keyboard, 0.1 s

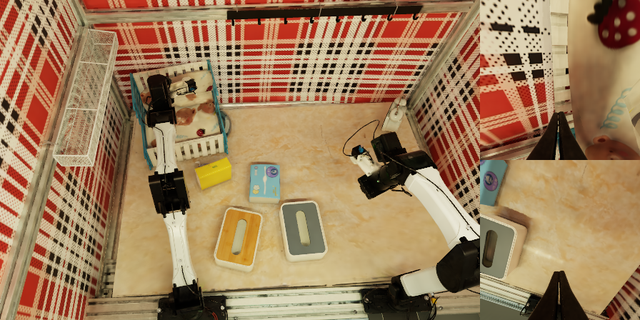R 383 940 459, -11 97 21, 89 0 46, 0. L -277 896 867, -19 25 95, 5 97 -24, 0. Camera 1107, 0 86 51, 100 0 0

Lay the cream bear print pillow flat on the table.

L> r1
